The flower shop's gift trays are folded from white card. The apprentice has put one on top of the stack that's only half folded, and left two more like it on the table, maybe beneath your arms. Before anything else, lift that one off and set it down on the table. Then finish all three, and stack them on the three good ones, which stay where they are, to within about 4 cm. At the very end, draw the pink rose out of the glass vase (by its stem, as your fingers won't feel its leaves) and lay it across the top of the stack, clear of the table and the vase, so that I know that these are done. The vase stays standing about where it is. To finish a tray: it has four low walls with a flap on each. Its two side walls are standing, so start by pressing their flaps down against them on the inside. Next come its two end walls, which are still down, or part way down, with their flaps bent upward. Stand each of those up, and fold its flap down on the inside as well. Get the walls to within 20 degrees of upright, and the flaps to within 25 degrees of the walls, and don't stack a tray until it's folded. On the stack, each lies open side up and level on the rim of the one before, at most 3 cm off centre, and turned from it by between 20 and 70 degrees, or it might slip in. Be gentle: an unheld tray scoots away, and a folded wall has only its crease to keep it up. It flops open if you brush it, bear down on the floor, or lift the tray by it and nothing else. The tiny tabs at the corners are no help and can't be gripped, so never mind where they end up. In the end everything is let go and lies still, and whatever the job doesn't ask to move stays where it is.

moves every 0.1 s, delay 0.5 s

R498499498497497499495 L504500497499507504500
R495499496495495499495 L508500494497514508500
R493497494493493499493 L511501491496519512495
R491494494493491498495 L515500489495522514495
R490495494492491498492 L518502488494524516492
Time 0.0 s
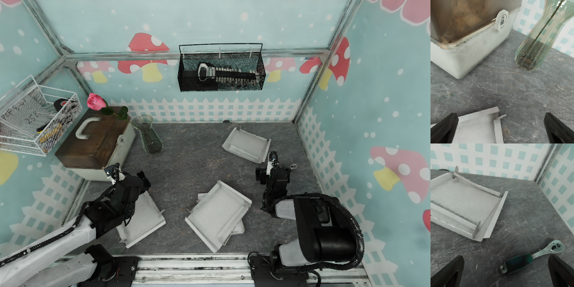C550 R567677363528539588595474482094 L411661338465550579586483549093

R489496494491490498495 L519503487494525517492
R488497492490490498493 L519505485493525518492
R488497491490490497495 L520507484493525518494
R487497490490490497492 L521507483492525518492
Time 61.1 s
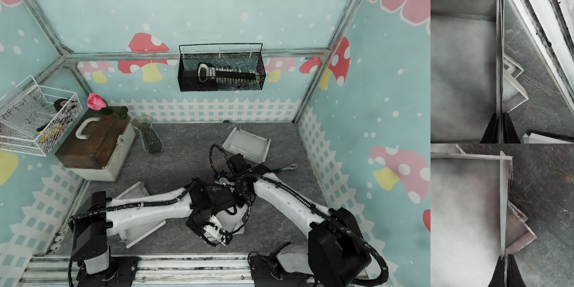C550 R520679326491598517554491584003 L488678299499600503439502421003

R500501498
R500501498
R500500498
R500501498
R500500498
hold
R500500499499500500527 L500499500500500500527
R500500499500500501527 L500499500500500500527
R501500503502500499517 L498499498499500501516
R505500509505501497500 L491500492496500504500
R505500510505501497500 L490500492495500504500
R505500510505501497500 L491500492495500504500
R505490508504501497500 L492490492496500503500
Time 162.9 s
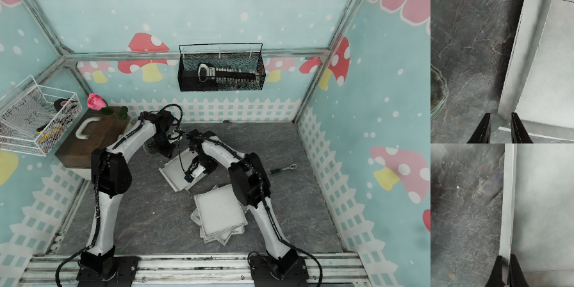C550 R483693364495599509422490562007 L439682381497600505580506441020

R493508493497493497500
R497508493497495497500
R500508493497497497500
R503508493497498497500
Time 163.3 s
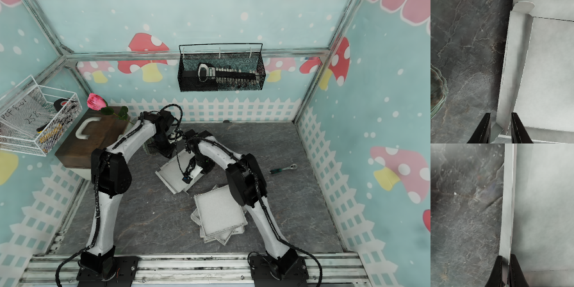C550 R480693364494600508419491557007 L439682381497600505580506441020

R502508494497498497500
R502508494497498497500
R502508494497498498500
R502508494497499498500
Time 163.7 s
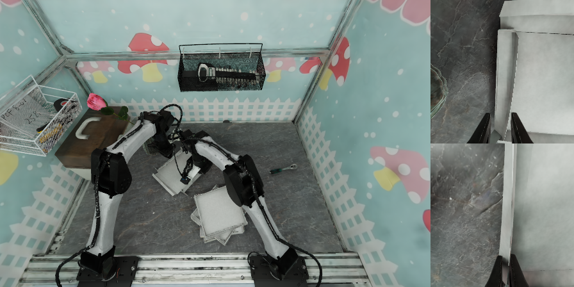C550 R478693364494600508416491554007 L439682381497600505580506441020

R502506495
R501504496
R501503497
R501502498
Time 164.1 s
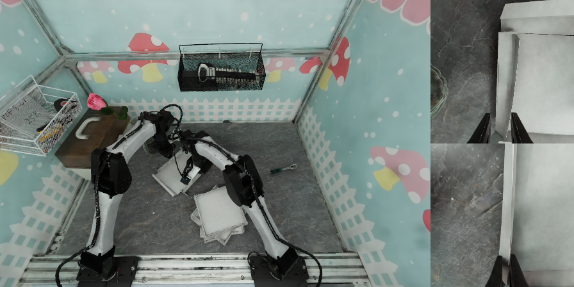C550 R478694363495600507416492553007 L439682381497600505580506441020

hold
hold
hold
L498506501497500501500
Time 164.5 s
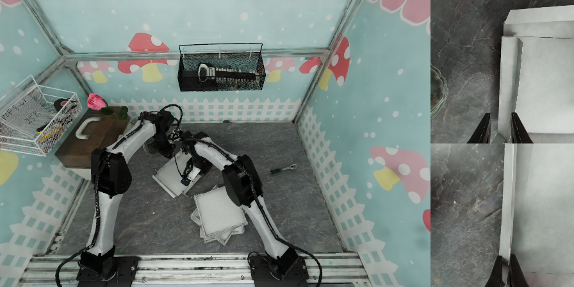C550 R478695362496600505415494553007 L439682381497600505580506441020

L497510501495501502500
L497512501495501502500
L498519499494501502500
L497524496494501502500
L498523498495501501500
